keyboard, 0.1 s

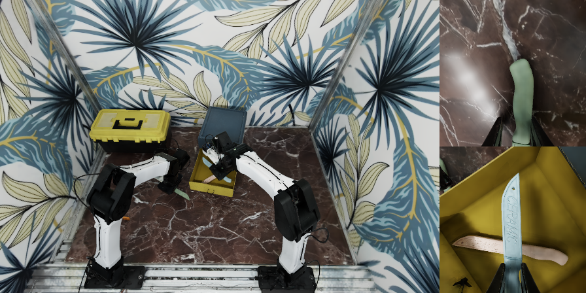R -2 779 472, -29 91 30, 71 -1 70, 16. L -220 906 455, -18 98 10, 47 0 88, 30. Camera 920, 1 79 61, 100 -1 0

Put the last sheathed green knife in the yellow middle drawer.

R> x16 L> x5
